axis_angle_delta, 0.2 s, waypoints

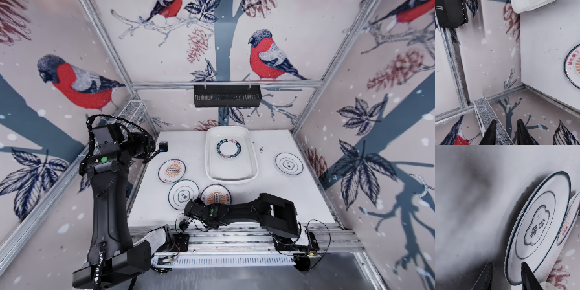R 167 190 25, 48 47 -74, 51 53 67, 32. L 344 353 361, 84 -12 -52, -52 6 -85, 22. Camera -50 61 794, 64 0 -77, -1 -100 -1

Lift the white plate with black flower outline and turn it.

right position: 0.5 1.1 -0.1; rotation: 0.87 -0.33 0.36 1.0; gripper: 3.2
left position: 0.1 -0.1 0.1; rotation: 0.94 -0.14 -0.33 0.8; gripper: 2.3
